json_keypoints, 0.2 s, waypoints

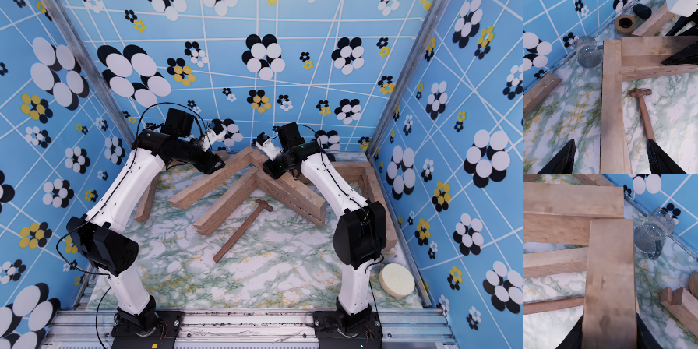R 453 -75 231, 47 43 -77, 71 -70 4, 35. L 424 105 302, 46 -46 -75, -71 -70 -1, 66. Camera -118 -59 882, 64 1 -77, 1 -100 -1
{"right": {"points": [396.9, -126.6, 323.2, 433.3, -55.6, 229.4, 472.4, -94.2, 231.6]}, "left": {"points": [368.8, 161.0, 392.9, 393.7, 75.2, 302.0, 455.1, 135.4, 302.7]}}

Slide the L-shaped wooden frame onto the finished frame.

{"right": {"points": [397.1, -125.4, 321.0, 445.7, -67.9, 227.0, 459.9, -81.9, 227.9]}, "left": {"points": [369.3, 161.9, 389.9, 392.6, 75.4, 299.2, 454.8, 135.2, 299.1]}}
